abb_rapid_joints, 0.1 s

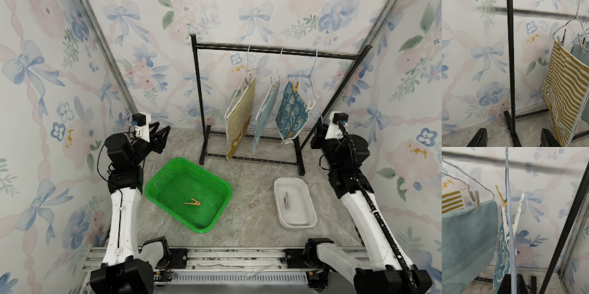R joints 1 60 61 -1 1 -4, 377 -304 415, 100 -1 -1, -1 -100 8, 3. L joints 14 62 62 0 39 -1, 361 286 413, 90 -43 -1, -43 -90 1, 43. Camera -119 76 893, 63 -1 -78, 0 -100 1
T_ROB_R: MoveAbsJ [0.6,59.9,61.1,-1.2,1.3,-4.4], vmax, fine, tool0;
T_ROB_R: g_MoveTo 3.3;
T_ROB_L: MoveAbsJ [14.3,61.5,61.6,-0.1,39.3,-0.6], vmax, fine, tool0;
T_ROB_L: g_MoveTo 43.3;

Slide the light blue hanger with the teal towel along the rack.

T_ROB_R: MoveAbsJ [13.6,61.9,61.1,1.9,25.7,-4.7], vmax, fine, tool0;
T_ROB_R: g_MoveTo 0.0;
T_ROB_L: g_MoveTo 44.0;
